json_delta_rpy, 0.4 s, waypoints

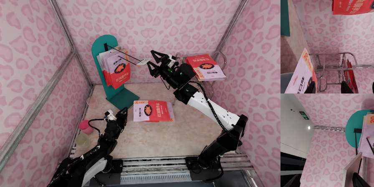R 379 24 544, 68 64 35, 25 24 -94, 69. L 296 179 200, 94 -33 -3, 1 -6 100, 35. Camera -145 95 870, 66 -2 -75, -3 -100 0

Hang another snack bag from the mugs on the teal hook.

{"right": {"rotation": {"roll": 0.0, "pitch": -0.1, "yaw": 0.0}}, "left": {"position": {"x": -5.4, "y": -3.0, "z": -25.9}, "rotation": {"roll": -2.8, "pitch": 3.9, "yaw": 1.8}, "grip": 0.39}}
